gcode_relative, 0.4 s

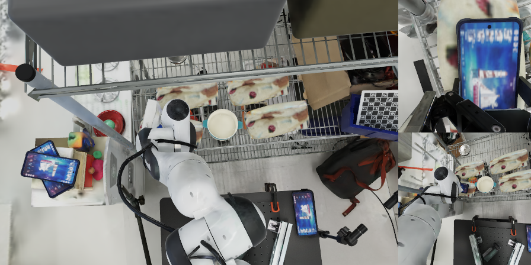R 594 285 59, 3 18 -98, 98 -18 -1, 79. Camera 339 165 1311, 19 0 -98, -1 -100 0

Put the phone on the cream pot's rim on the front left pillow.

G91 G1 X0.6 Y0.0 Z-0.1 A-0.1 B-0.2 C0.0 S88.2
